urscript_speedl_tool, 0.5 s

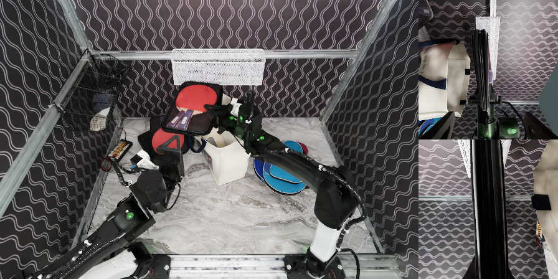R -9 539 586, -73 3 68, 2 100 -3, 16. L -99 524 399, 20 0 98, 0 -100 0, 81. Camera 892, 0 77 63, 100 0 0

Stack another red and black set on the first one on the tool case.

speedl(in_tool([0.004, 0.000, 0.001, 0.01, 0.02, 0.01]), a=5) # right
rq_move(231) # right
speedl(in_tool([-0.013, 0.007, 0.086, -0.04, -0.04, -0.01]), a=5) # left
rq_move(31) # left
